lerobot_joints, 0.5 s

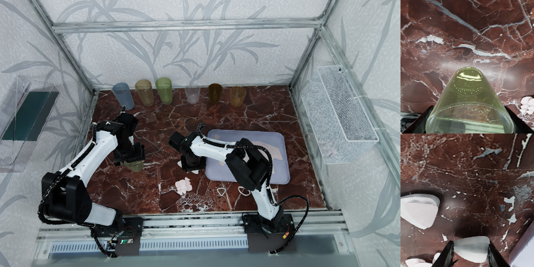R joints 51 119 85 -56 0 43, 241 -6 24, -1 0 -100, 14 -99 0, 37. L joints -14 85 66 -71 0 -27, 240 243 122, -1 0 -100, 22 -98 0, 72. Camera -132 -36 963, 51 0 -86, -2 -100 -1
{"right_j1.pos": 51.5, "right_j2.pos": 118.8, "right_j3.pos": 84.9, "right_j4.pos": -55.9, "right_j5.pos": 0.0, "right_j6.pos": 43.3, "right_grip.pos": 39, "left_j1.pos": -14.1, "left_j2.pos": 84.8, "left_j3.pos": 66.0, "left_j4.pos": -70.6, "left_j5.pos": -0.1, "left_j6.pos": -26.7, "left_grip.pos": 76}

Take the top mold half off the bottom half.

{"right_j1.pos": 51.3, "right_j2.pos": 119.7, "right_j3.pos": 84.3, "right_j4.pos": -55.2, "right_j5.pos": 0.2, "right_j6.pos": 42.1, "right_grip.pos": 25, "left_j1.pos": -14.1, "left_j2.pos": 84.8, "left_j3.pos": 66.0, "left_j4.pos": -70.6, "left_j5.pos": -0.1, "left_j6.pos": -26.7, "left_grip.pos": 55}
